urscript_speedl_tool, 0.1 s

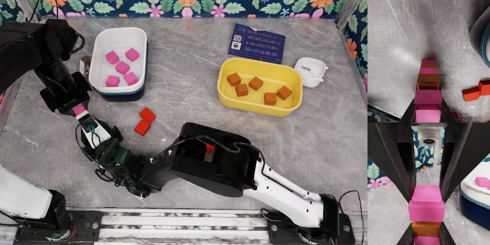R -266 634 347, -63 6 78, 78 -1 63, 31. L -279 589 364, 1 100 0, 79 0 61, 31. Camera 701, -1 88 48, 100 1 0

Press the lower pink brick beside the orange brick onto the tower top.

speedl(in_tool([0.000, 0.000, 0.000, 0.00, 0.00, 0.00]), a=5) # right
rq_move(255) # right
speedl(in_tool([-0.002, -0.001, 0.006, 0.00, 0.00, 0.00]), a=5) # left
rq_move(255) # left
